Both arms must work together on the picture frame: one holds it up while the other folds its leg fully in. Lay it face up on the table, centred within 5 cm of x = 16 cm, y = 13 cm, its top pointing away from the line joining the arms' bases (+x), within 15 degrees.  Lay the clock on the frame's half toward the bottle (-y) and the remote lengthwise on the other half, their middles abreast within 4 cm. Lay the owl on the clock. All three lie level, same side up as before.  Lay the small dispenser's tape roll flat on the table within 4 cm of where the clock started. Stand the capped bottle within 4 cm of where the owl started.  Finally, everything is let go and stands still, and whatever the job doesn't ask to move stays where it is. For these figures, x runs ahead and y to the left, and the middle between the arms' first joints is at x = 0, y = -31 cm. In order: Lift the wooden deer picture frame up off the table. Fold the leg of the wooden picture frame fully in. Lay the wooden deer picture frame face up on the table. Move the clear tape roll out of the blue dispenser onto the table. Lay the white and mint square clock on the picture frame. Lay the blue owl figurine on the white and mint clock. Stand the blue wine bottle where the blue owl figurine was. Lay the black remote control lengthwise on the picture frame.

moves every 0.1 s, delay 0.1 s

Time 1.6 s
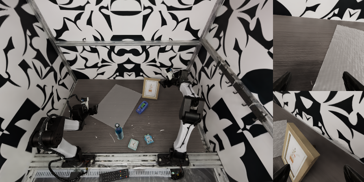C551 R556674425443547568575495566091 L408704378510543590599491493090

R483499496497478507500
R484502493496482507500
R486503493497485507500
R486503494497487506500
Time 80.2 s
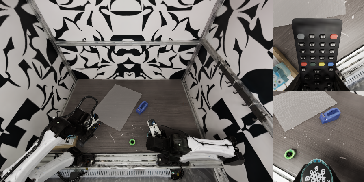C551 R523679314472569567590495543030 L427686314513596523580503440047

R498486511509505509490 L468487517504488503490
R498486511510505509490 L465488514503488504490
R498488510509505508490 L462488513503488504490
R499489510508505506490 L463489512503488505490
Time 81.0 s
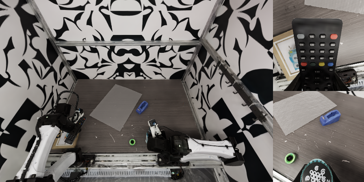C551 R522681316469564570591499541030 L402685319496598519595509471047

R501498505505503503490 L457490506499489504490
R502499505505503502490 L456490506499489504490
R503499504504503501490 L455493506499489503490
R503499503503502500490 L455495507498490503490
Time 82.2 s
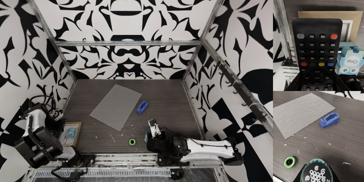C551 R522681317469561573592500539030 L368697319496600496600505504047

R502499501 L488522504502498503490
L490517504503499503490
L491513504503499503490
L491510504503499503490
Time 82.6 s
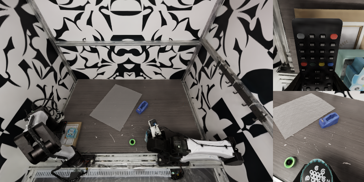C551 R522681317469560573592500539030 L367704319496600494600504505047

L492509504503499503490
L493507503502499502490
L493507502502499502490
L494507502
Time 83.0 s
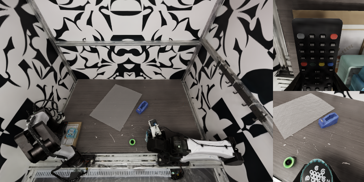C551 R522681317469560574592500539030 L366709320495600495600505505047

L495506501
L494503501
L494500502
L495499502
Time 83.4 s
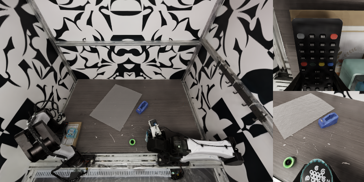C551 R522681317469560574592500539030 L366711320495600495600505505047

L495498501
L496498500
L496498500
L496498500
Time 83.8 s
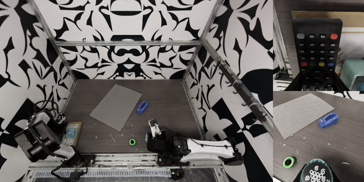C551 R522681317469560574592500539030 L366711320494600496600506505047

L497498501
L498498501
L499498501
L499499501
L499498501
L499499501
hold
L499499501
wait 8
R499500500500500501540 L500499501500500500514
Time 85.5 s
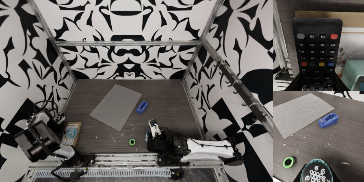C551 R522681317469560574592499539030 L365711320494600496600506506047

R499500500500500501540 L500499501500500500512
R499500500500500501540 L499499501500500500511
R500501499500500500513
R500501499500500500507
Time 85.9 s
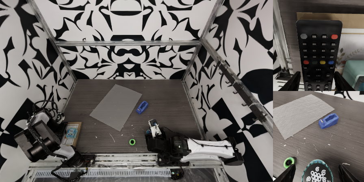C551 R522680317469560574592500539072 L365710320494600497600507506058

hold
hold
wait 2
R501487499502497501500 L501484499
R501471498505495502500 L501468499
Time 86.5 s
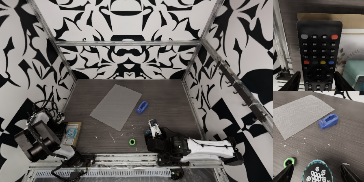C551 R522680317469559574592500539079 L365710320494600497600507506058

R501457497507493503500 L501455499
R502452498508491502500 L504450496
R505455499509491500500 L507451492
R506457499509491498500 L510453490496500497500
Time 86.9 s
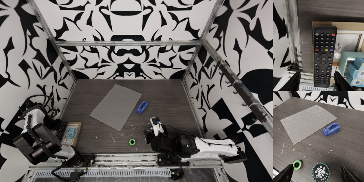C551 R521667316459552575589505545079 L362696323491600500599509507058

R504472498507493496500 L510470489496500497500
R503487499505496496500 L510486489496500497500
R503501500503498495500 L510498490496500496500
R503504500502498495500 L507501493497500497500
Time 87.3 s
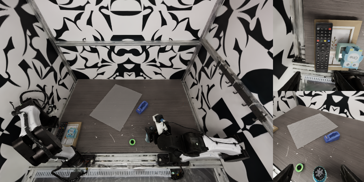C551 R522657316454547575586504550079 L363686322491600499599509507058

R502504500501499496500 L504501496
R502504500501499496500 L503500497
R501504500500499497500 L502500498
R501503500
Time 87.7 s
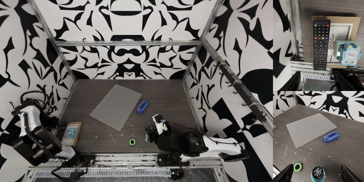C551 R522657316455547576586501551079 L364686320494600497600507507058

R500502500
R500502499
R499502499
R499502499
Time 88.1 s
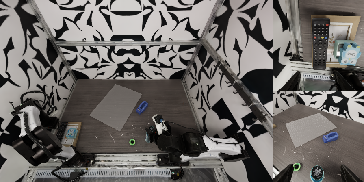C551 R522657316455547576586499551079 L365686320494600496600506507058

R499502499
R499502499
R499502499
hold
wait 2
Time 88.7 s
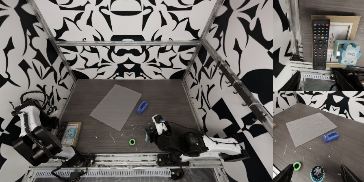C551 R522658316455548575585499552079 L365686320494600497600506507058

hold
hold
hold
hold
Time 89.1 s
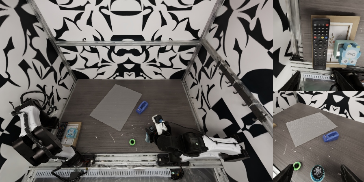C551 R522658316455548575585499552079 L365686320494600497600506507058

hold
hold
hold
hold
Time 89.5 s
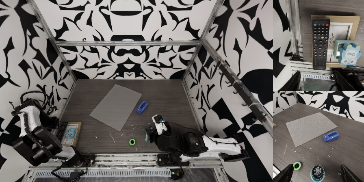C551 R522658316455548575586500552079 L365686320494600497600506507058

hold
hold
hold
hold
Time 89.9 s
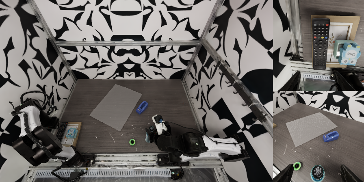C551 R522658316455548575586500552079 L365686320494600497600506507058

done
